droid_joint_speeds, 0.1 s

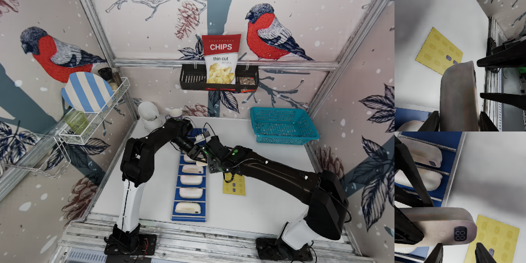R joints 49 92 74 -44 21 31, 299 -51 154, 54 9 -84, 22 -97 4, 32. L joints -24 127 108 -75 59 39, 325 3 137, -39 -77 -51, -68 -13 72, 40. Camera -102 9 802, 68 4 -73, 3 -100 -3

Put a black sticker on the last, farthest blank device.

[-0.01, 0.03, 0.03, 0.00, 0.00, -0.01, 0.65, 0.00, 0.00, 0.01, -0.01, -0.01, 0.00, 0.71]
